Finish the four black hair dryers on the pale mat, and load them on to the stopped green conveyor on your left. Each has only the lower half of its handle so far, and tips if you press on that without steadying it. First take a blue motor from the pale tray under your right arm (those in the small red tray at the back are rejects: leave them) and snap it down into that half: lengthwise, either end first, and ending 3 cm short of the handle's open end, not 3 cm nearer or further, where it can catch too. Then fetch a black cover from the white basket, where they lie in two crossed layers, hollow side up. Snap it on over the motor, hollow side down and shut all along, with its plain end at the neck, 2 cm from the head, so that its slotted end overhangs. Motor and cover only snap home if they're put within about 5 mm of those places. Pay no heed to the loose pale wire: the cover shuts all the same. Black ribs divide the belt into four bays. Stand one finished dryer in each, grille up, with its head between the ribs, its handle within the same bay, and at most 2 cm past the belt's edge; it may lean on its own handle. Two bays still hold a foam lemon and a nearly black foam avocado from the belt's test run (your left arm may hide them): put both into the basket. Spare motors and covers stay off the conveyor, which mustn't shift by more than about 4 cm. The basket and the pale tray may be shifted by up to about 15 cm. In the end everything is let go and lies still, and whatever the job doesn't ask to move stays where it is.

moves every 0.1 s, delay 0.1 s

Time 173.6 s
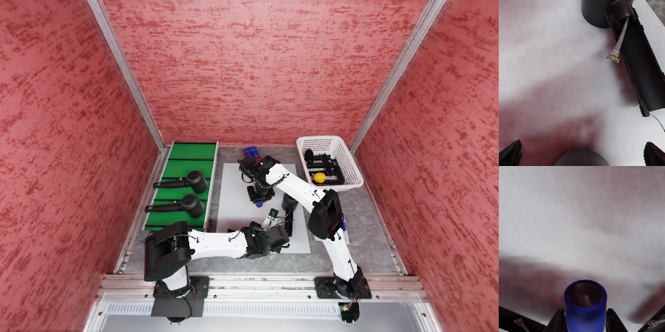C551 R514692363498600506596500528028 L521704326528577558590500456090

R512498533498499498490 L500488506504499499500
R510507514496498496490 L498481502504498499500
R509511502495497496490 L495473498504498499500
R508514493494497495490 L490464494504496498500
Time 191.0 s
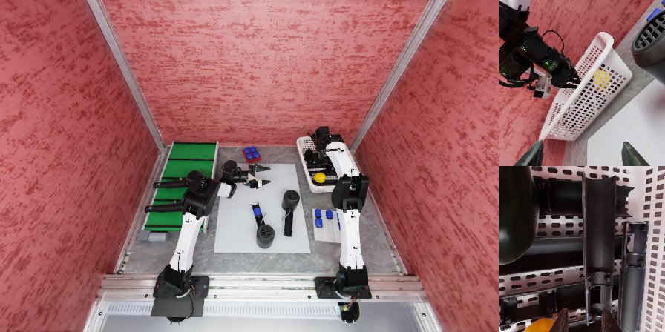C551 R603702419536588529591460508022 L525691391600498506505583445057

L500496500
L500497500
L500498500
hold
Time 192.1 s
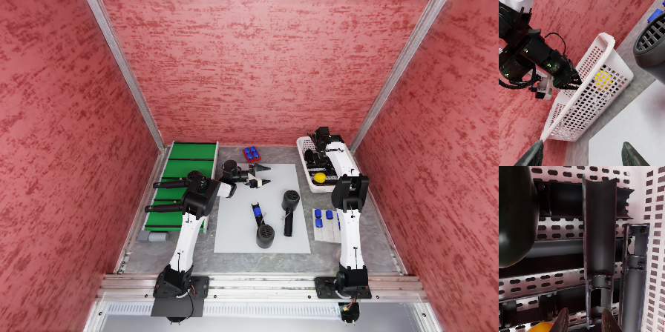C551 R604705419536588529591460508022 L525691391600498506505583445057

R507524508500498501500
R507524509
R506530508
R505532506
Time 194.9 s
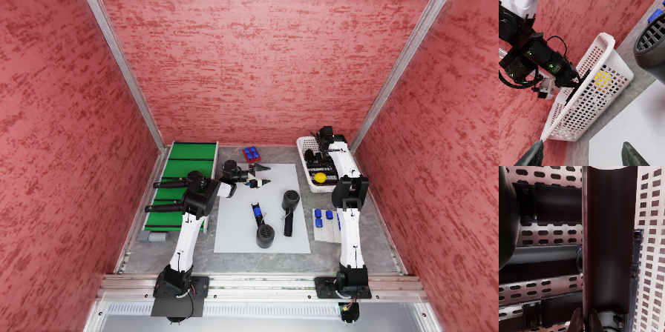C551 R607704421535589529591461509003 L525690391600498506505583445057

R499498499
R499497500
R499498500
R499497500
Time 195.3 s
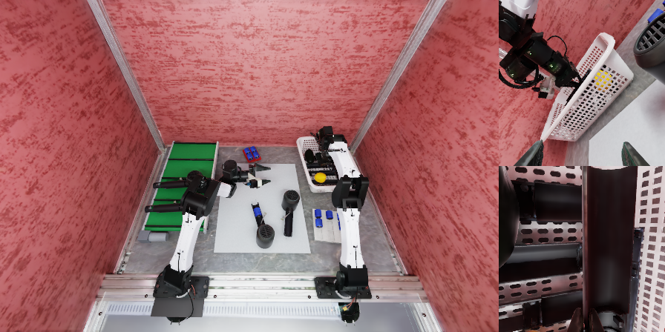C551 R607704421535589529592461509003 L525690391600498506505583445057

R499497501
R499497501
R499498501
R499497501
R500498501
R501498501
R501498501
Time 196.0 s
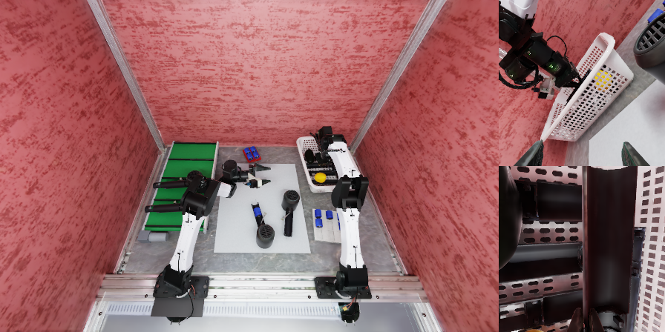C551 R607704421536589529591460509003 L525690391600498506505583445057

R501498501
R494480490501501504498
R487464479501502508498
R473446466501503516498
R461429459503504523498
R446428455503506532498
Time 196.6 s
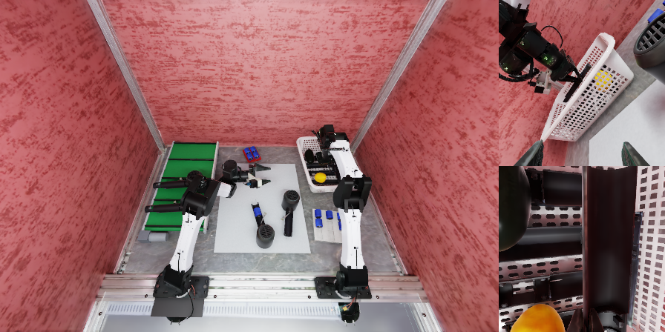C551 R603693414529592528595469505003 L525690391600498506505584445057

R436438452501507539498
R426457451496508546498
R418469452492509550498
R413477459488509554498
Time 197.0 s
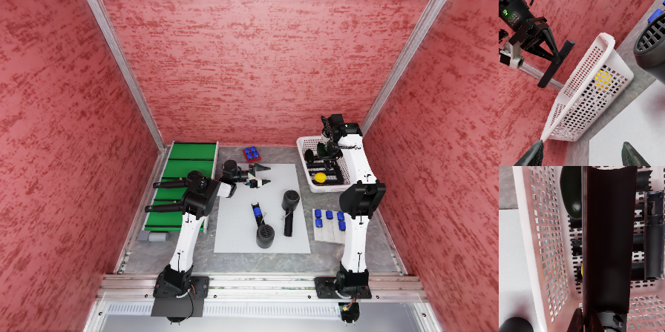C551 R586675402497595530600504497003 L525690391600498506505584445057

R409477466487509556498
R411481472484509557498
R413483476481508557498
R420494482478507555498
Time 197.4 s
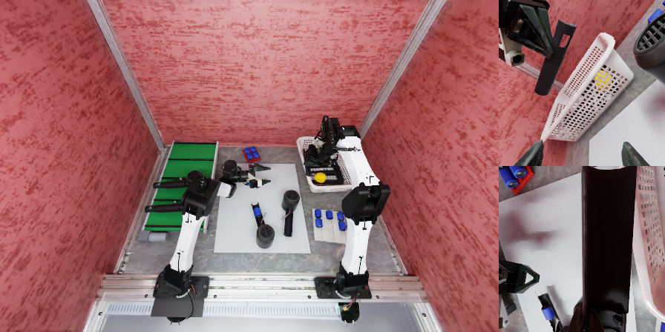C551 R562675393454587517585549481003 L525690391600498506505584445057

R426504487475506553498
R440511487476504545498
R452512488478503538498
R469504493487501527498
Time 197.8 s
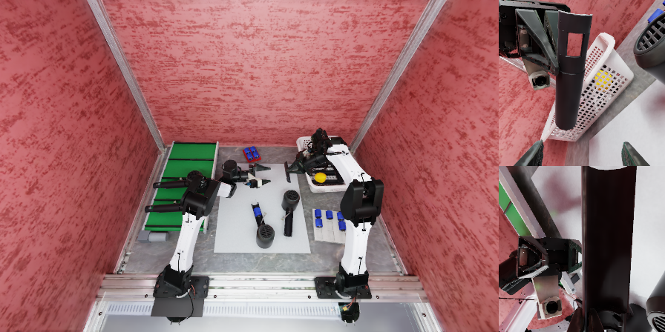C551 R546682388426567504561569461003 L525690391600498506505584445057

R481499497493500519498
R490494500498499513498
R493495499499499510498
R495497497498498508498
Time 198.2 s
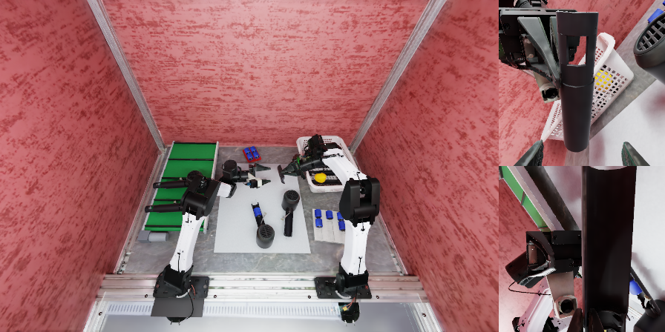C551 R541683388418557501550574455003 L525690391600498506505584445057

R496499496498498507498
R497499496498499505498
R498501497498499503498
hold
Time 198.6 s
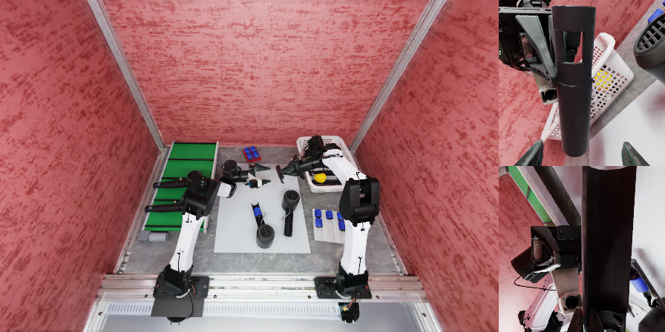C551 R540683387415552499547576454003 L525690391600498506505584445057

hold
hold
hold
hold
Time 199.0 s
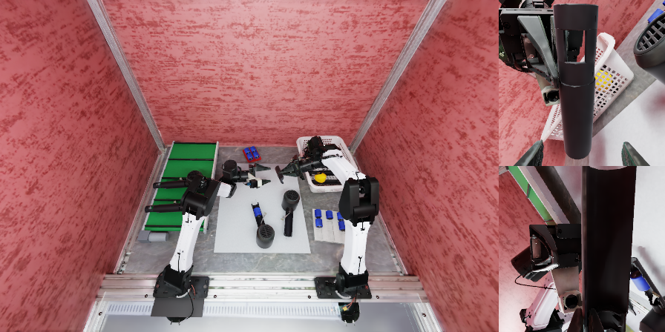C551 R539683387414551499546576454003 L525690391600498506505584445057

L503501500499501500500
L507502500498502501500
L511502502498503500500
L514504503498504501500
L515509504497503501500
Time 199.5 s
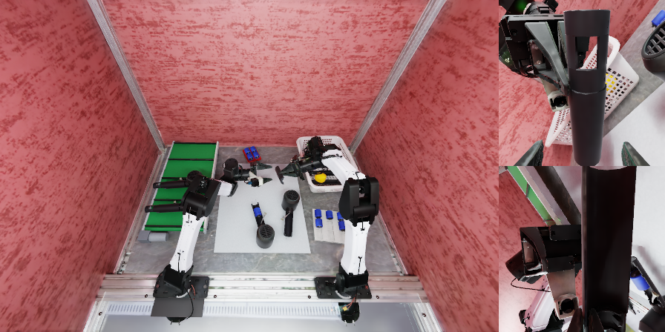C551 R539683387414551498546576454003 L528686392600496504506586449057

L515517505494502502500
L516525504493500503500
L519528504492499503500
L518526503493499503500
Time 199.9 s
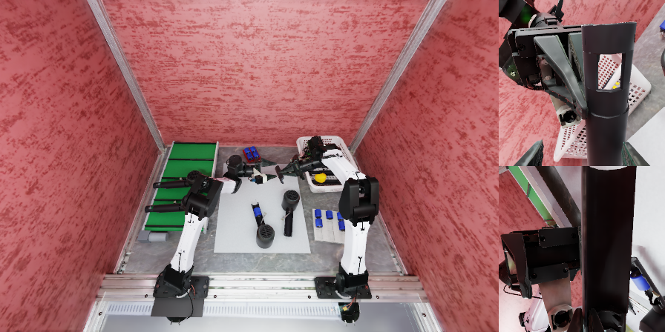C551 R539683387414551499546576454003 L533683392600495501505587450057

L516524504494499503500
L512523503494499503500
R497499499 L509522502494499502500
R496499498 L508522501495498502500
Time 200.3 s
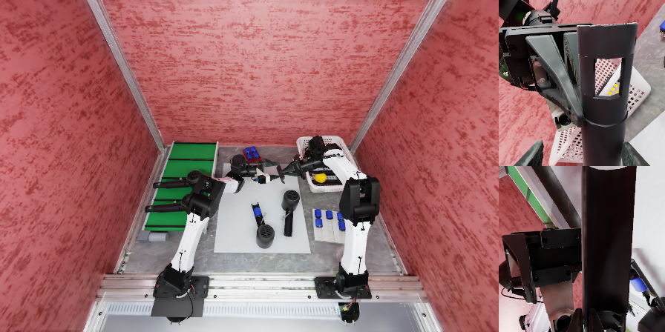C551 R541683388415553500547575454003 L536684393600495500504586450057

R496499498 L507521501495499502500
R496499498 L505520502495499502500
R496499498 L504519502496499502500
R497499498 L503518502496499502500
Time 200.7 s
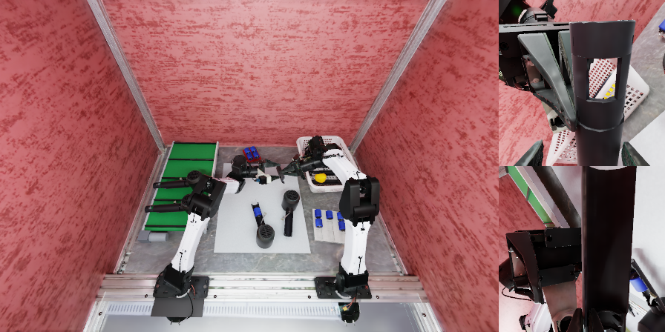C551 R540683387415552499547576454003 L537686393600496500504586449057

L500513502497499501500
R504501502 L497507503498499501460
R505501502 L496502503499499500460
R505501502 L496500502500500500462
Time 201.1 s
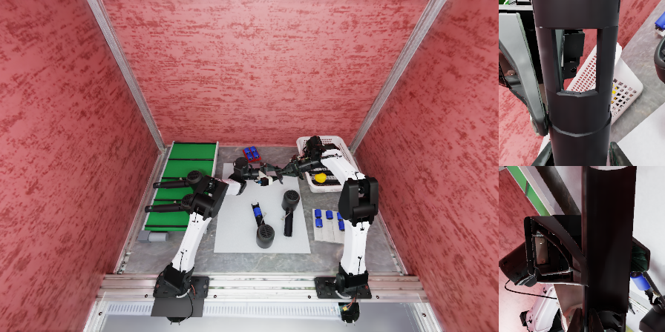C551 R538683386414552498547576455003 L538689393600497501503585447036

R503500502 L496500500499501500466
R502500501 L497500499499501500466
R502500501 L498500499499501500466
R502500501 L498500499
R502500501 L498500500
R502500501 L498500500
R502500501 L498500500
R502500501 L498500500
R502500501
R502500501
R502500501
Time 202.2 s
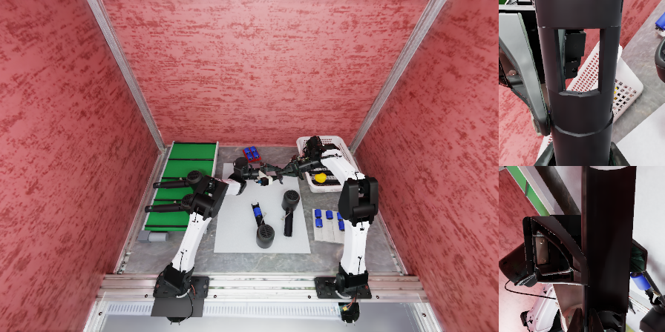C551 R538683386414552498547576454002 L538689393600497501503584446035

R502500501
R502500501
R502500501
L499500500500500500514
L499500500501500500512
L499500500501500500511
R498501498 L502500499
R493501494 L502498495
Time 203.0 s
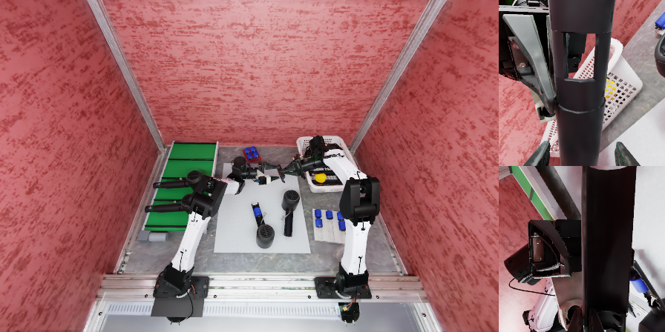C551 R541683388414551501545577454002 L536689394600497502503584445046

R492501494 L498497495
R493501495 L495495496503500499500
R494500496 L495489497504501499500
R498500497 L497486498505501498500
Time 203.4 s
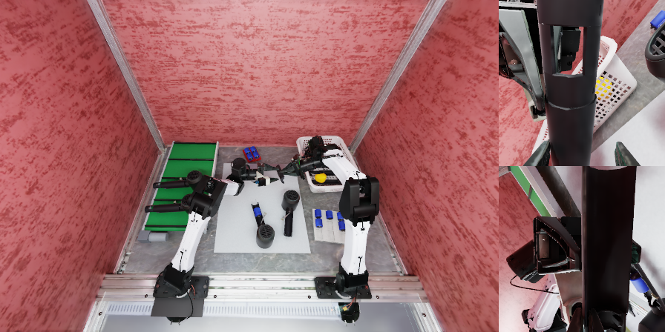C551 R540683387414551499546576455003 L535691393600498501503583444046

L498487499504500499500
L500488499504500499500
L501489499503500499500
L502489499503500499500
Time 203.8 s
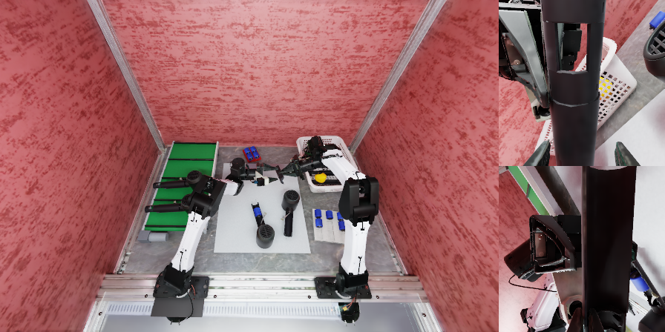C551 R540683387414552499546576454003 L534691393600497500503583445046

L502489499503499499500
L502489499503499499460
L502489499503499499460
R500498501 L503492499502500500474
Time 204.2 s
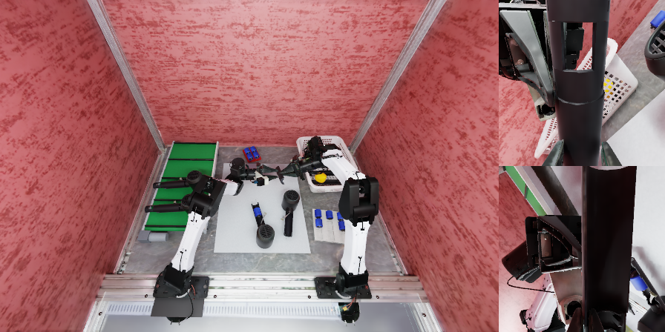C551 R540684387415553498547574453003 L533691394600497501503584445003

R499496502 L506495499
R499496502 L506495499
R499496502 L506494499
R499497501 L505494499
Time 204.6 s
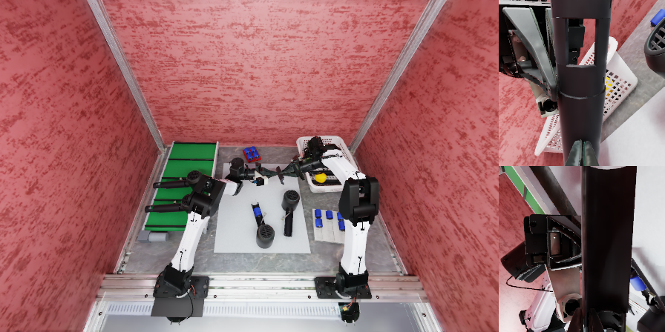C551 R540684387415553498547575453003 L534691394600497501503583445000

R499497501 L505493499
R499497501 L504493499
R499497501 L504493499
R499497501 L504493499
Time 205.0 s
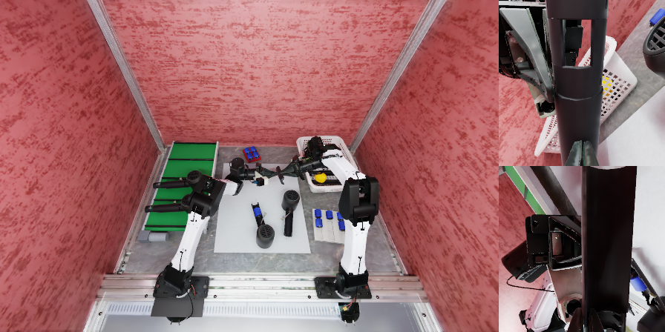C551 R540684387415553499547575454003 L534691394600498501503584446000

R499497501 L504493499
R499497501 L503494499
R498497500 L502494499
R498497500 L502494499
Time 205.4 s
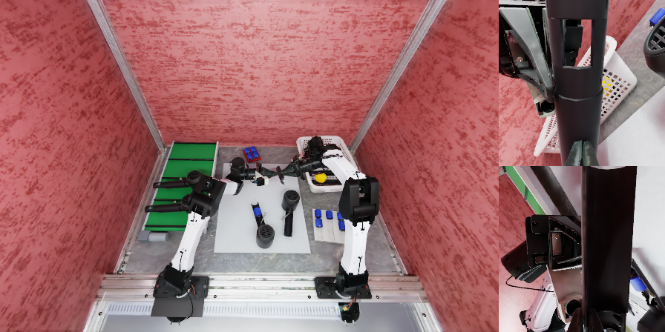C551 R540684387415553499547575454003 L534691394600498501502584445000

R498498500 L502494498
R498498500 L502495499
R498499500 L502495498
L502496498
L502497498
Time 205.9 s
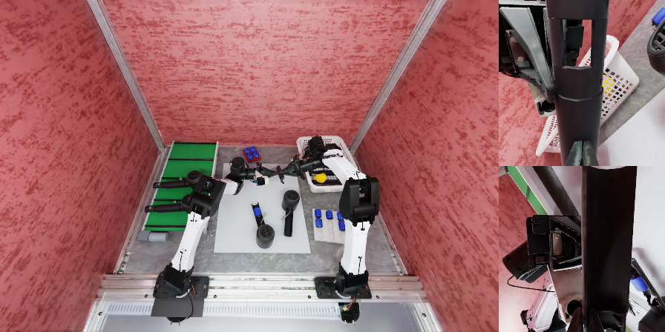C551 R540683387415552499546576454003 L534691394600498502503584446000

L502497498
L502497498
L502497499
L501497499
L501497499
L501497499
L501498499
L501497499
L501498499
L501498499
L501498499
L501498499
L501498499
L501498499500500499540
L501498499500500500540
R499501498 L501499500500500500538
R503503499 L494507505497498501513
R508504502499502498498 L489516513495496503506
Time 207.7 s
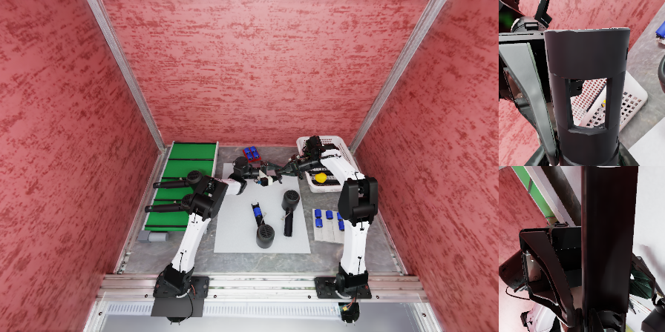C551 R537682387413550497546577456003 L539685390600495498504587451048

R511505503499503497498 L491519515494495503500
R509505502499502497498 L497519513494496503500
R508505502499502497498 L502519511494496503500
R508505501499502497498 L502519510495496503500
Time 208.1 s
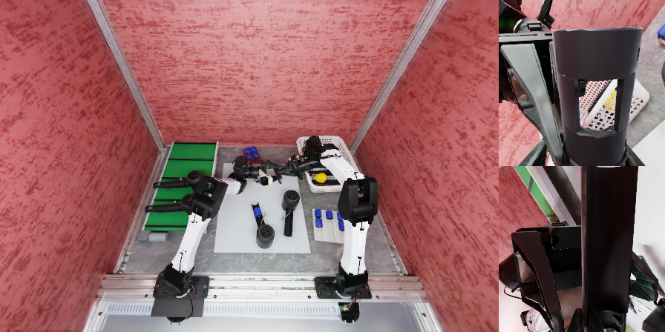C551 R537682387413549497545578456003 L539684391600495498503587450052

R507505501499502497498 L501519510495496502500
R505505500499501497498 L500519510496497502500
R502504499 L498519510496497502500
R501504499 L497519510496497502500
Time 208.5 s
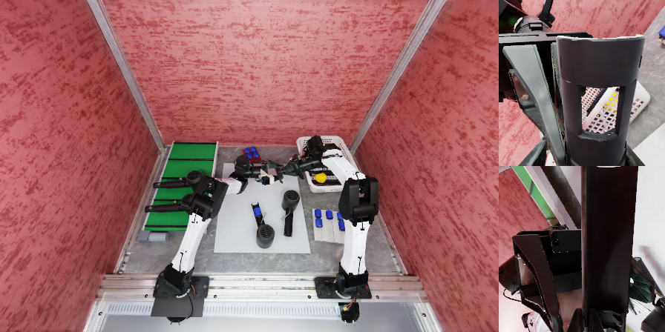C551 R539682387413550499545577455003 L540684391600495498503586449052

R500503499 L496519509497497502500
R500503499 L495519509497497502500
R500502499 L495518508497497502500
L496515506497497502500
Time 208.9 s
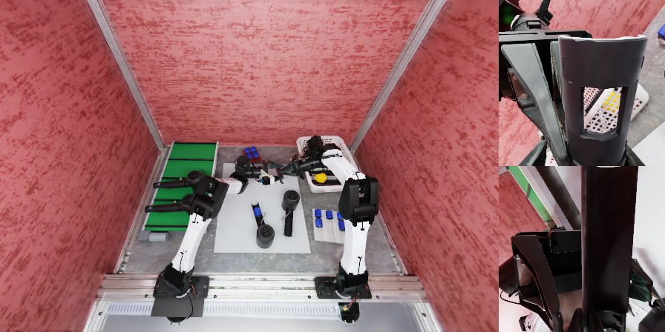C551 R540683387415553499548575455003 L540686392600496499503586448052

R498498499 L496513505498498501500
R497497499 L495511504498498501460
R497497499 L494511504498498501460
R498499498 L494506504499498501465
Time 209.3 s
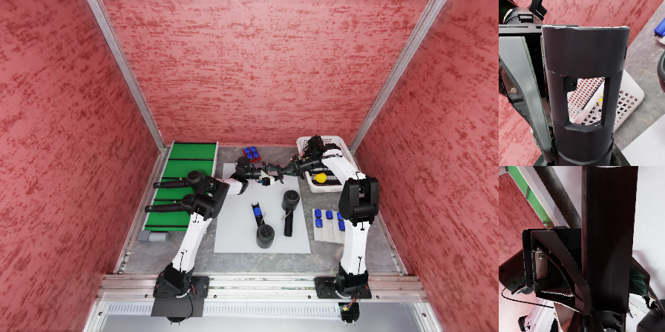C551 R540683388415553500548576456003 L541687392600496498502585448035

R498498498 L494506504498498501466
R498498498 L494506504498498501466
R498498498 L494506504
R499498498 L494506504
R499498498 L494506504
R499498498 L494506504
R499498498 L494506503
R499499498 L495506503
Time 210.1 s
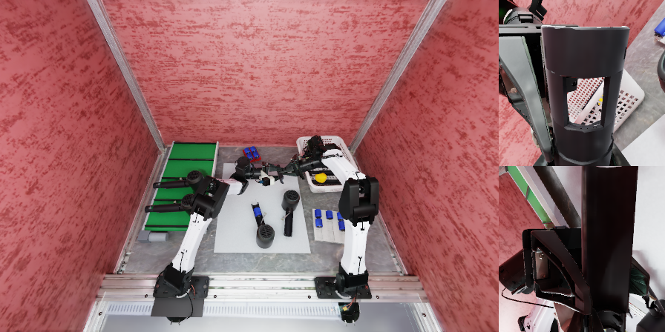C551 R540683388415553500548576456003 L540687391600496498502585448035

R499498499 L495505503
R499498499 L496505504
R499498499 L496505504
R499498499 L497504504
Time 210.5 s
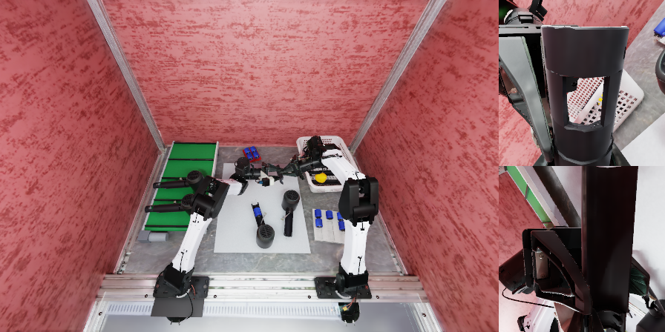C551 R539684388415553499548576456003 L540688391600496499503585448035

R499498499 L497504503
R499497499 L497504503
R499497499 L497503503
R499497499 L497503503
R499497499 L497502503
R499497499 L497502504
R499497499 L498502504
R499497499 L498503504
R500497499 L498502504
R500497499 L498502504
R500497499 L498502504
R500497499 L498502504
R500498497499500501517 L498502503
R500498495499499501517 L498501502499499500490
R513499498501499499513 L487499503496498501490
R528504508508499494500 L486491494496502499490
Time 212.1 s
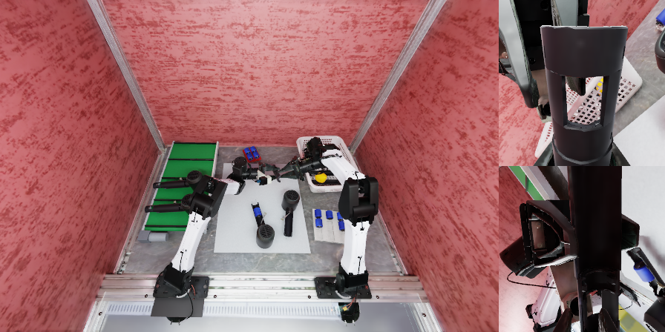C551 R538682384412547494544575450018 L535691396600499505504583444035

R531491513523495486500 L498485483483502500490
R528479514535491479500 L509474479472500501490
R513470507546485473500 L519461476464497502490
R504462500554481468500 L525453475461495502490
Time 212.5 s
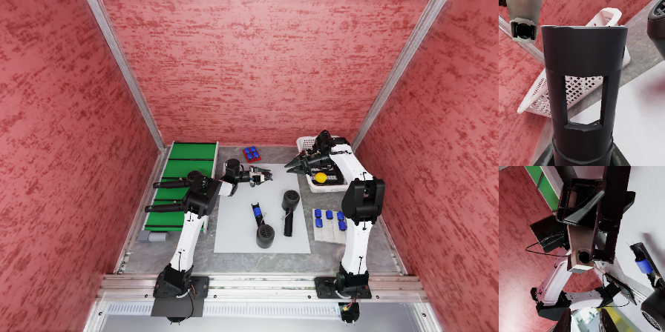C551 R545670386414551500548580465018 L526698398598509516507562422035

R497459494559479465500 L528456474457493503490
R494461493562480463500 L527467472454491504490
R488478488561482463500 L524475473452489505490
R483492487560485463500 L520476474452487505490
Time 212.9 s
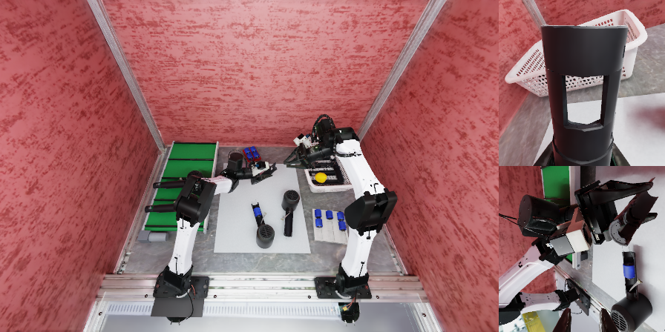C551 R538651374426566511567573517018 L527691396593525525520524405035

R477519483555488466540 L517477472452485506490
R473533486552491470540 L515473471454483506490
R475545490548496476540 L513469467457481507490
R476546495546500481533 L510468464459479508490
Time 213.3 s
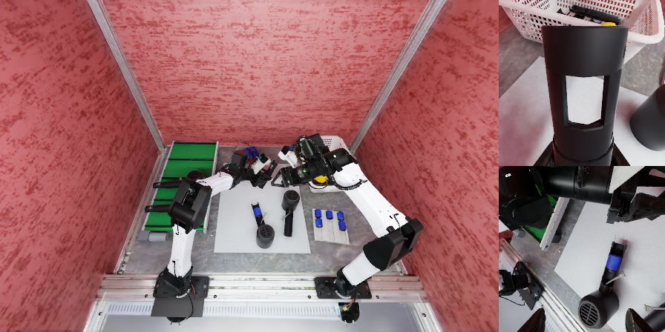C551 R527661351439578518572544553066 L523694391582550528542480412035

R480544497546504487524 L506469460460477509490
R481539496545505492508 L502472457461475510490
R486536492544506497500 L496475453463473512490
R489532489543507501500 L492477450465472514490
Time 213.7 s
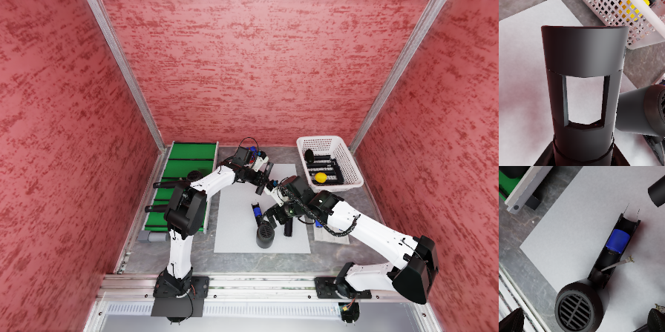C551 R522680333447581527569522569090 L518693383565571525567460437035

R495526491538507504500 L487479448468470516490
R498518495534508506500 L484480447471469517490
R496498515529511509500 L479486447474468520490
R493484527525512510500 L477490448477467522490
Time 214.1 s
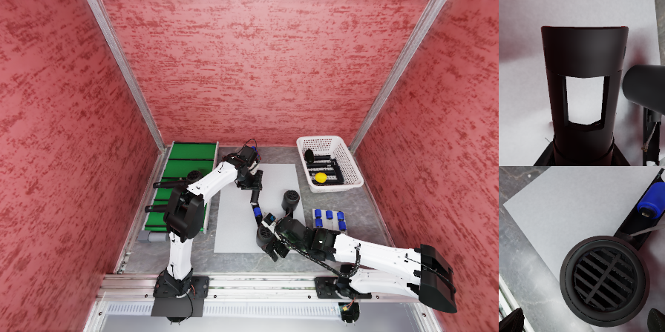C551 R523699315448577537562504579090 L507694369536593512593467483035

R491475535521513510500 L476499450481468524490
R492476533519512509500 L476508451484469526490
R494480529517511507500 L485511460490477520490
R495481528516510506500 L492513468493484515490
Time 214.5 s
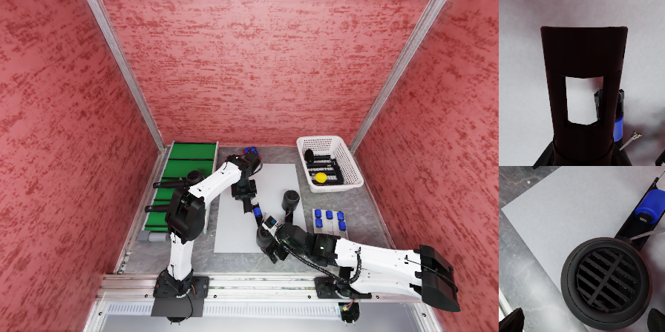C551 R522697317447573543564502577090 L495696357506600501598494518035

R495483525515509506500 L503508478497491508490
R496485522513508505500 L512500487500496502490
R497487519511507504500 L519497491
R497487516509506504500 L520497491501502497490
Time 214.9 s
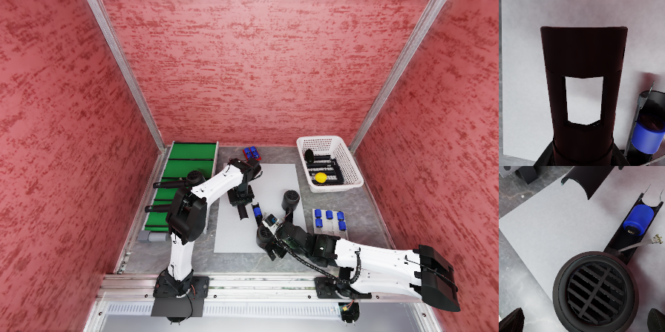C551 R522696320447569548567499574090 L491699354496600498596504527035

R498490513507505503500 L521497491500503497490
R499494509505503501500 L522496491500503496490
R500498505503502500500 L519496492500503496490
L514496497501501496490
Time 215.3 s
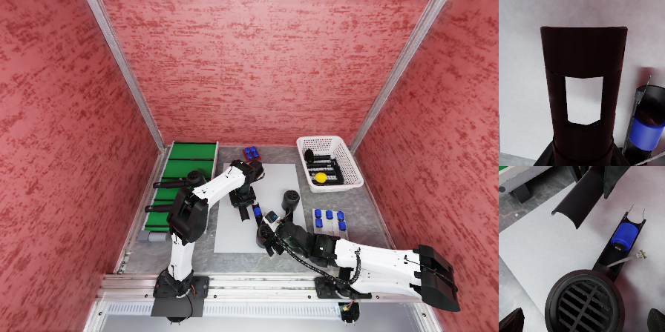C551 R521692324447564556571497571090 L494699351496600498597504525035

L508496501501500497490
R500501499 L506496502501500497490
R500502498 L505496503
R500502498 L504498502
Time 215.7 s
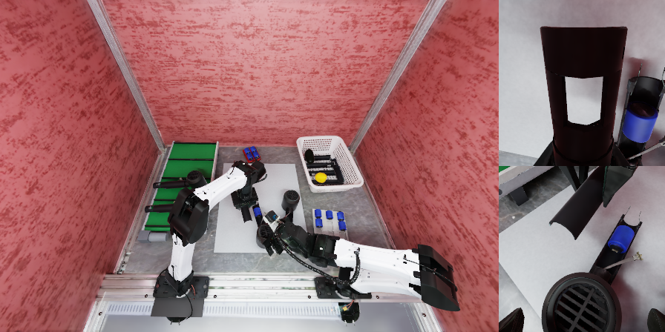C551 R521692324447563557571496571090 L496699351498600498597503525035

L502499502
hold
hold
hold
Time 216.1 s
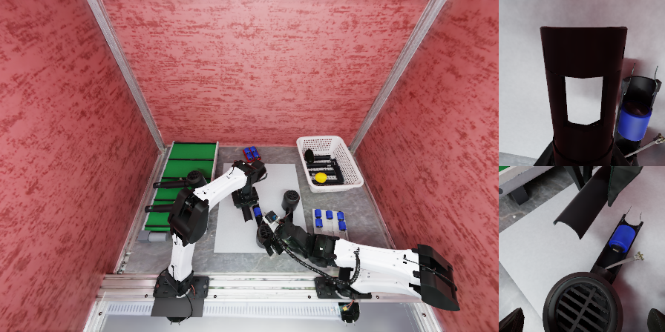C551 R521692324447563556571496571090 L496698351499600499597501525035

R495509502500501501500 L509502505502500498490
R490517505500502502500 L518504510504500495490
R489528508500503502500 L527506512506500493490
R489529510500503503500 L531508512505500492490
R490523510501503504500 L531511511504500493490
